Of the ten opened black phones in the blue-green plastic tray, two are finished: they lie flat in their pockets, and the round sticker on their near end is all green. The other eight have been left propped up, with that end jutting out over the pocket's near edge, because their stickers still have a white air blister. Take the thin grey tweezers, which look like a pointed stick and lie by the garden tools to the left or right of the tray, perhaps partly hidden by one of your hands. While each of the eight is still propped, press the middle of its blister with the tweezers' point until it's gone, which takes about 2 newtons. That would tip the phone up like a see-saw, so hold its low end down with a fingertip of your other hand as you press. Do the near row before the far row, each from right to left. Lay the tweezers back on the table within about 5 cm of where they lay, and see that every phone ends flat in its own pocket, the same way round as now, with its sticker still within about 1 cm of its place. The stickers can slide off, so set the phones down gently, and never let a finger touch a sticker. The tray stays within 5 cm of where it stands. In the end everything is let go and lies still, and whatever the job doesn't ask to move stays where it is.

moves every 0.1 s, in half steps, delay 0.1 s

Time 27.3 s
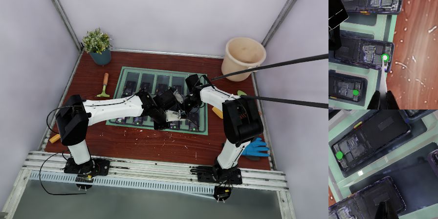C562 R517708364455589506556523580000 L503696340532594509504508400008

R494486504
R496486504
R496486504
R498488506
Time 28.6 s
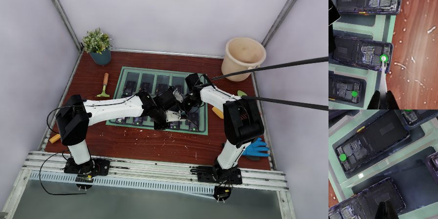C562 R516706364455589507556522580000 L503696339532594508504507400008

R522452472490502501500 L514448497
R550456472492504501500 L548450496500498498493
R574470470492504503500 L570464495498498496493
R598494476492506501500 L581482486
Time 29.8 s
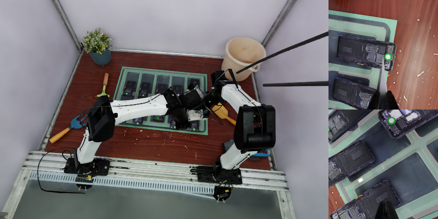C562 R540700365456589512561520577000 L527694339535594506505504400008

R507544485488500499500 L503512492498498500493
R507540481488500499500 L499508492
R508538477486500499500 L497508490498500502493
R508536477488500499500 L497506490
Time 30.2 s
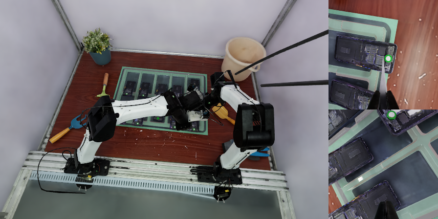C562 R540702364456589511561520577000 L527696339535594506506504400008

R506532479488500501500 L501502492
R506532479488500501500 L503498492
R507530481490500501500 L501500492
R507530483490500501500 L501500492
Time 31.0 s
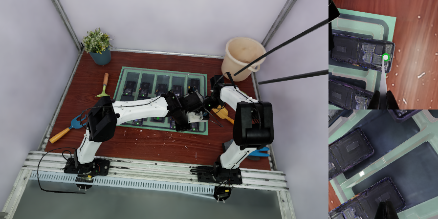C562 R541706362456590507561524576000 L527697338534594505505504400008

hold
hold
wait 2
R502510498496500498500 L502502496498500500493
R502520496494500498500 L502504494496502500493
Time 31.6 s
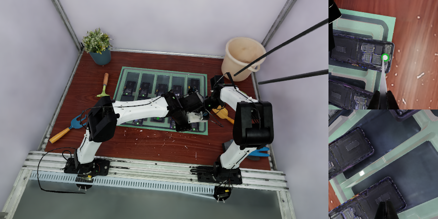C562 R541707362456589507560524576000 L527697337534594505505503400008

R502524494492500499500 L502508494
R502522494492500499500 L502510496
R502518494494500498500 L500512496
R502514494494500498500 L500514498498502502493
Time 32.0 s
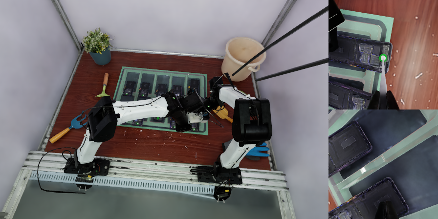C562 R541710361456590503560527575000 L527697337534594504505502400008

R502510496 L498516500500500504493
R502506496 L498518502
R502506496 L498520502500500506493
R502506496 L498522500
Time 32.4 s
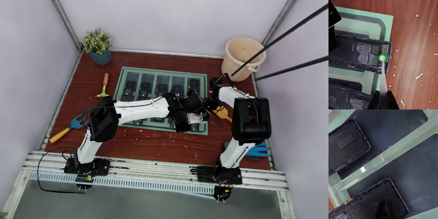C562 R541711361456590502560528575000 L527699337533594503505501400008

R502506496 L498522500500500506493
R502506496 L498520500
R502506496 L498518500
R502506496 L498518502
R502506496 L500476504504500496493
R502506496 L502436506507500487493
R502504498 L504430506509500485493
R502504498 L504422506509500483493
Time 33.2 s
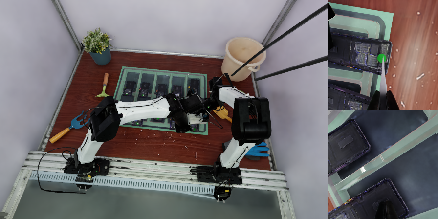C562 R541711361455590502560528575000 L527700337533595503505501400008

R502486504506500498500 L502438504507500487493
R503466508512500499500 L500460504505500492493
R503462510514500499500 L500480502
R503458512516500499500 L500488502504500498493
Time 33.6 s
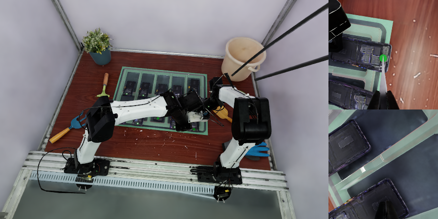C562 R541711361455589503560528575000 L528695337536593504505502400008

R501458510516500499500 L500490502
R501464508514500499500 L500492502
R503470508512500499500 L500492502502500500493
R503474508510500497500 L500492502
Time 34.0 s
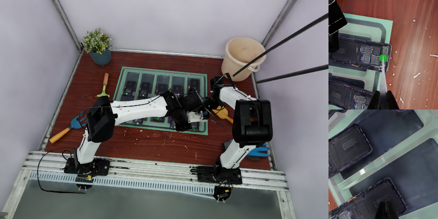C562 R541709361455589505560526575000 L528695337536593504505502400008

R501474508510500497500 L500492504
R501474508510500499500 L500492502
R503476508508502499500 L500492502
R502484506 L500492504
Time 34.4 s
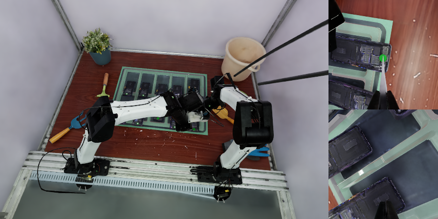C562 R541707362456589508560523576000 L528695337536593504505502400008

R500494502 L500492504
L502492504
L502494504
R500498504 L500496502
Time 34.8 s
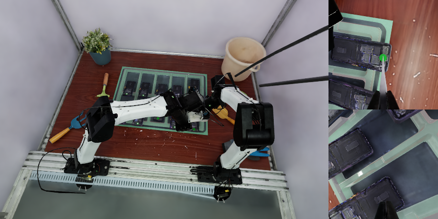C562 R541706362456589509560522576000 L528695337536593504505502400008

R500498504
R498498504
R498498504
R500498504
R500498504
hold
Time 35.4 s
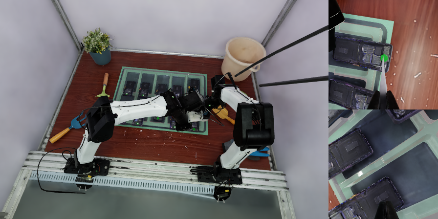C562 R541706362456589509561522576000 L528694337536593505505503400008

hold
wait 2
R502490496 L498486502
R501478492498500498500 L494472502502500498493
R483458515508498499500 L481446510507500491493
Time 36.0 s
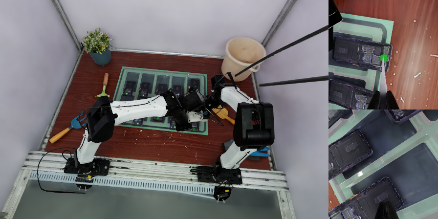C562 R541705362456589509561523576000 L527694337535593505505503400008

R465442541520498498500 L469420514513500483493
R426454552524496502500 L441428521513498485493
R393474548522494504500 L423452522513500489493
R384492535514494505500 L416488529510498497493
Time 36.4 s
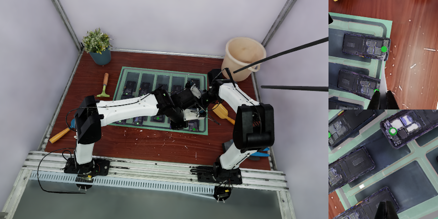C562 R534698367456589514559517579000 L521685336540591508505506400008

R390500529508496505500 L418510528508500501493
R419522514498500504500 L440526523506502504493
R444540500492502503500 L459534517504502504493
R473550488490504501500 L481540514502502502493
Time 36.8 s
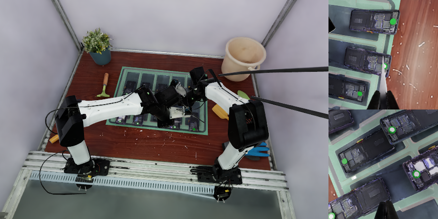C562 R518697369453587515555515582000 L508687339538592510506509401008

R489552483488502499500 L491544511500502504493
R498548480490502499500 L495540508500502504493
R500546480490500497500 L494538506498502504493
R500538480490500499500 L490538503496502506493
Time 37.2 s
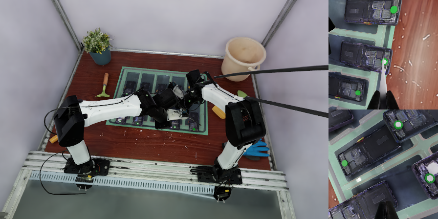C562 R516702367454588512556519581000 L506692339536593510505509401008

R499534482492498499500 L486538501497500508493
R499530484492498499500 L490532503497500508493
R497528486494498498500 L492528505496500506493
R497526488494498498500 L494524504496500506493
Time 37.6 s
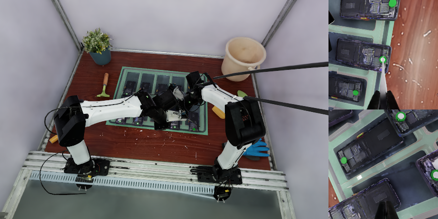C562 R517703366454588510556520580000 L504694339535593509505508400008

R497524488494498498500 L494522504
R497524488494498498500 L494522504
R497524488 L494522504
R497520490 L494518504
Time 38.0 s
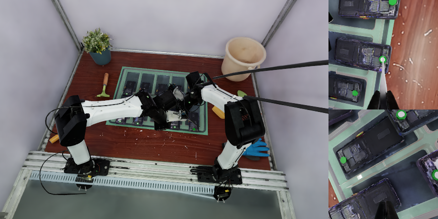C562 R517704366454589509556521580000 L504695339534594509504508400008

R498512494 L496510502
R498504500 L498504500
hold
hold
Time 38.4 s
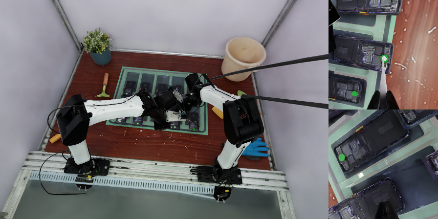C562 R517707365455589507556522580000 L504696340532594509504508400008

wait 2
R500510496496500500500 L498504498
R499518492492500501500 L494508500500500504493
R499524490490500499500 L494510500
R499524490490500499500 L496510500498500504493
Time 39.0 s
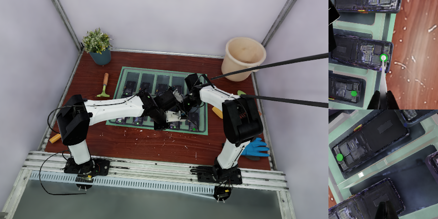C562 R517708364455589506556523579000 L503697340532595508504507400008

R499518492492500501500 L496512500
R500512494494500500500 L498512500498498506493
R500508496 L500510500
R500506496 L502508500500500502493
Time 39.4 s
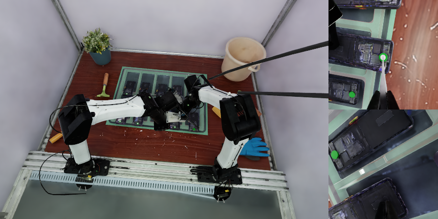C562 R517711364456590503556525579000 L503699340530595507504506400008

R500506496 L502504500500500502493
R498506496 L502506500
R500506496 L502510500498500504493
R500506496 L502514500
R500506496 L500514500
R500506496 L500514500
R500506496 L504480502504500496493
R500506496 L506446504507500487493
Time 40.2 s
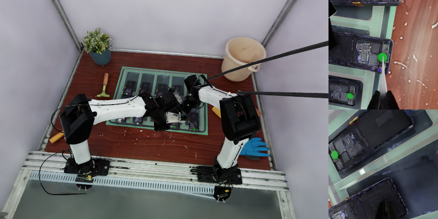C562 R517711364456590503556525579000 L503700339529596507504506400008

R500506496 L506438504509498485493
R500504496 L506432504511500483493
R498480502506498502500 L502440502507500487493
R495454508512498505500 L498458500505500492493
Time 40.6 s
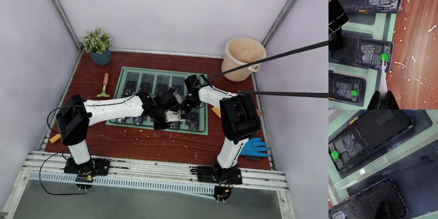C562 R517711364456590503556525579000 L503696340533594509504508400008

R495444508516500505500 L492468497502500498493
R495434510519500507500 L487468493500500502493
R496438506516500505500 L490448495500500498493
R500450500512500503500 L496424500503500492493
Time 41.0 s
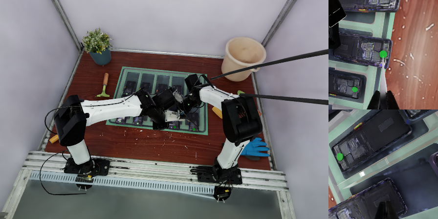C562 R516708364454589506556524579000 L502695339531595508504507400008

R503456490504500500500 L480422504505498486493
R507456483498500498500 L458430505505498482493
R496434498504500498500 L428452504501496486493
R481410520514500499500 L412474503499498492493
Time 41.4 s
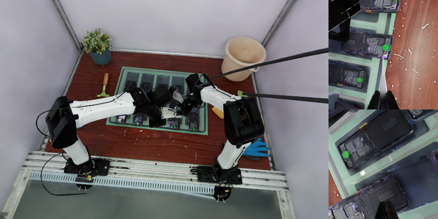C562 R517706362455589504556525579000 L497688340535593509506507400008

R441416543520498502500 L408486499498498496493
R410438549520498500500 L405490495498500498493
R391462537512498499500 L403490494496500498493
R386484529506500498500 L403488494
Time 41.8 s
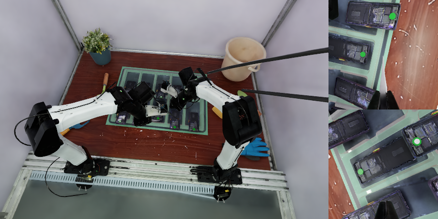C562 R506698366453588506552522582000 L481688341535593508510505401008

R391484523502502498500 L409488497500502498493
R393478522502502498500 L416490499502502498493
R396472524504502500500 L432492507506502496493
R401474520504502500500 L443494514510502493493
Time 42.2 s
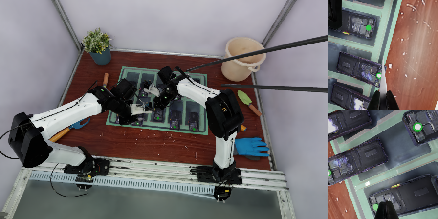C562 R486700368453588502548524584000 L466688343534593509514505401008

R414476523506502502500 L461500517512504495493
R422476528508502503500 L473502520516504495493
R440486529510504505500 L491510515512504497493
R454496526510504505500 L499514512508504497493
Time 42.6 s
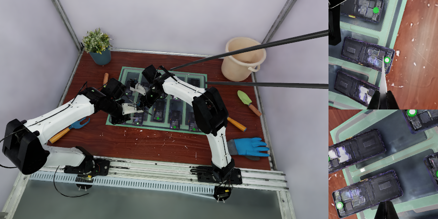C562 R470700369451587500546525585000 L458690345534593512515507401008

R475506518508504503500 L503514508504504500493
R487508517508504501500 L502514504502502500493
R495502514508504501500 L500514500500500500493
R501502510508502499500 L500510498500500500493
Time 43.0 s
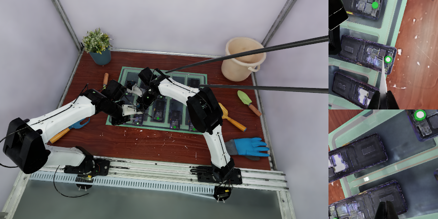C562 R467705370451587499546527585000 L457694345533594512514507401008

R504502506506502498500 L500506498500500500493
R506498506504502496500 L498502498500500500493
R505492508506502498500
R503490508506502498500
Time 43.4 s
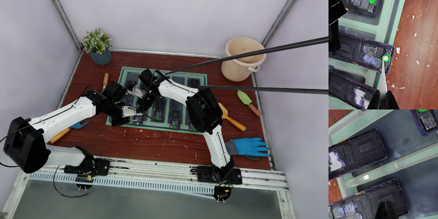C562 R468707369452587499546527584000 L457695345532594510514506401008

R503488508506502498500
R503488508506502498500
R503488510506502498500
R503488510506502498500
R503488508506502498500
R501486508
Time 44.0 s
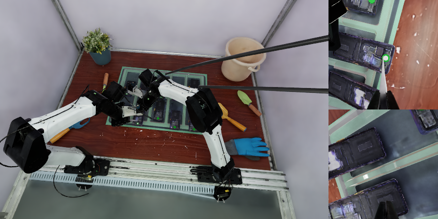C562 R468707369452588499547526584000 L456696345532594510514506401008

R498486506
R496484504
R494484504
R494486504
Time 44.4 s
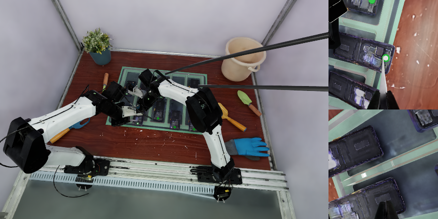C562 R469707369454589500548525584000 L457695345533594511514506401008

R496488502
R498490500
R498492500
R500492500
R500492500
R500492500
R500492500
R500494500
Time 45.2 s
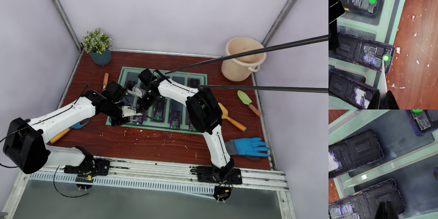C562 R468706370453588501548524585000 L457695345533594511514507401008

hold
hold
hold
hold
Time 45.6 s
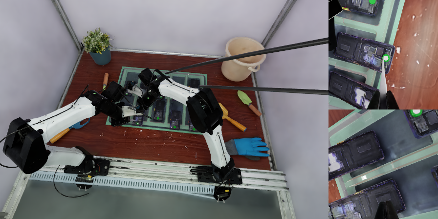C562 R468705370453588501548524585000 L456695345533594511514507401008

R502514496496500498500 L500504498496500500493
R501524492494500496500 L500508494
R503532492492500497500 L500514494492500503493
R505540490492498495500 L500518494490502505493
R505544490492498495500 L500520494490502505493
R505548490489498493500 L500522494490500505493
R505550490489498493500 L500518496492500505493
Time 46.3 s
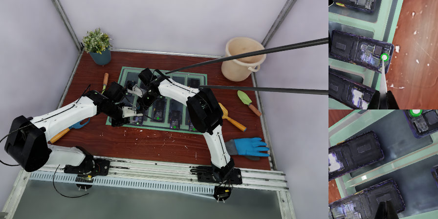C562 R468705370453588501548524584000 L456697344531595508513504401008

R505550490489498493500 L500518498492500505493
R505548490489498493500 L500520496492500505493
R505544490490498495500 L500520496490500505493
R503544490492498495500 L500520496492500505493
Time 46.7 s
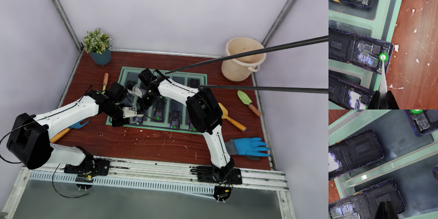C562 R468707370453588501548525584000 L456699344530595506513502401008

R503536492492500495500 L500520496492500505493
R504522494 L500514496494500504493
R502508496 L500512496494500502493
R502504496 L502486500504500496493
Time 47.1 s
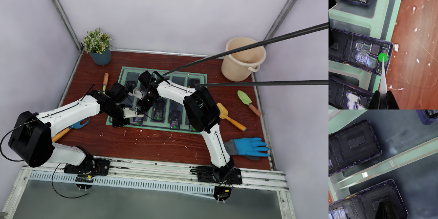C562 R469711369455589498548526584000 L456700344529596505513501401008

R502504496 L504460504513500491493
R502504496 L504454504515500489493
R502502496 L504460504513500489493
R498472500504500504500 L500480498506500496493
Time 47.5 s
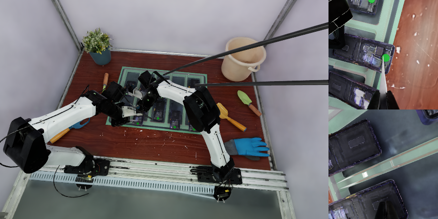C562 R469711369455589498548526584000 L456695345533594511513507401008

R494442504509500509500 L498492494
R494432504511500511500 L493494489494500502493
R494422506513500513500 L491492483490500505493
R496426504513500511500 L487478483490500505493
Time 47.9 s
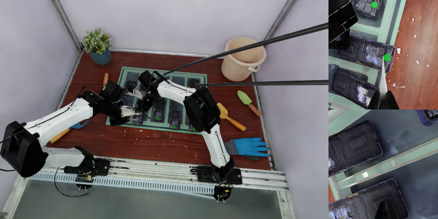C562 R468710369454589498548526584000 L456693344534593513514508401008

R500438502509500507500 L485460487492500503493
R498442506510500505500 L467462493
R495438512513500507500 L449474494496498500493
R461422537523506516500 L431492495498498502493
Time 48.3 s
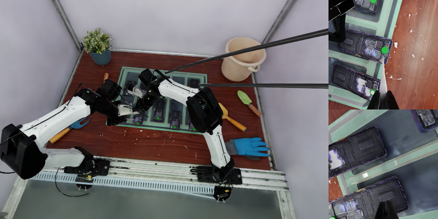C562 R469706368453588499547526584000 L452690344533594511515507401008

R429406562534510523500 L425504496
R395408568539516531500 L430510503502502504493
R379426564537522533500 L439508513506504504493
R391466543522522526500 L455510518508506503493
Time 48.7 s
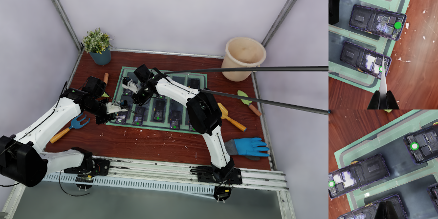C562 R459697373445583509547522585000 L440689346531594515521509403008

R408490529512522519500 L468516521510508503493
R439504519503520514500 L485524513504508502493
R461508513501516510500 L495526508500506502493
R481510510500512506500 L500524504
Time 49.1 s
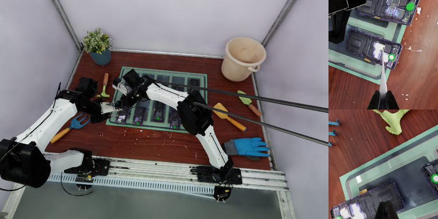C562 R446701372442580513551524582000 L434692349529594519520513403008

R494518506500508502500 L502524500494504500493
R500520506 L502522496494502500493
R502520506502504500500 L502518494492502501493
R501512508504504500500 L499516492492502501493
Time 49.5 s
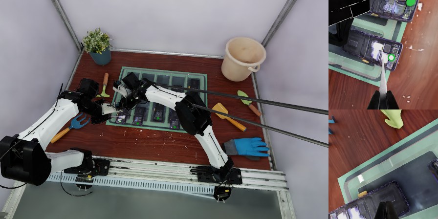C562 R446705371443581511554527580000 L434694349529594517518512402008

R499504510504504500500 L499512492492500501493
R497496510504504502500 L501512492494500500493
R497496510506504502500 L501510492494500500493
R497496512506502502500 L502508494
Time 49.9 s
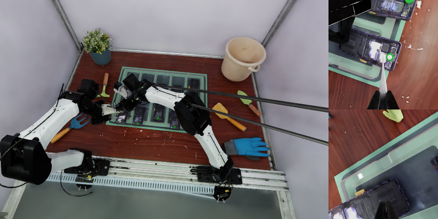C562 R447707370443582511554527579000 L433695348529594516518511402008

R497494512506502502500 L502504496
R497494512506502502500 L502504496
R495492512506502502500 L502504496
R497494512506502502500 L502504496
R495492510506502502500 L502504496
R495492510
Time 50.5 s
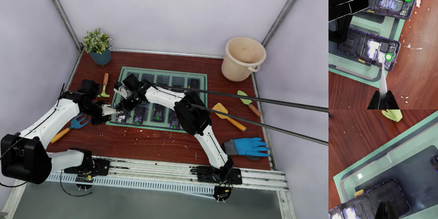C562 R447707371444582511555527579000 L433696348528595515518510402008

R496494506
R496494504
R496496502
R498496500
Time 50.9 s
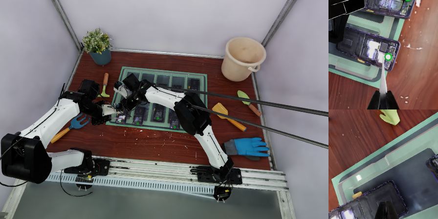C562 R447707372444582513555525579000 L433696348528595515518510402008

R498496500
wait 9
R502510496498500498500 L502502498498500498493
R502520494496498498500 L504506494494500498493
R504528494494498496500 L502510494492500499493
R503532492494498496500 L502512494492500501493
R503530492494498496500 L500510496494500500493
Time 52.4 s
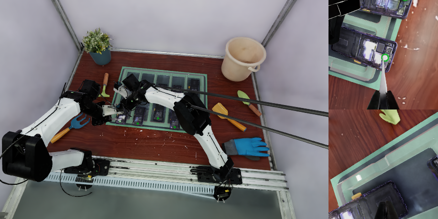C562 R446708372444582513555525579000 L434697347529595511518506402008

R504524494496498496500 L500510496494502500493
R502518494 L498510498494500502493
R502516494 L498512500
R502512494 L498512498496502502493
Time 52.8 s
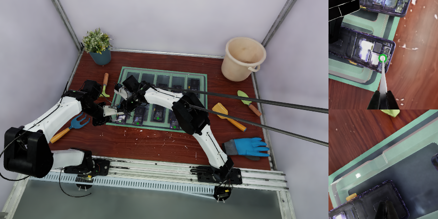C562 R447711371445583512556526579000 L434699346528596508518503402008

R502510496 L498512498494500502493
R502510496 L498514498494502502493
R502508496 L498514496492502503493
R504510494 L496514496494500504493
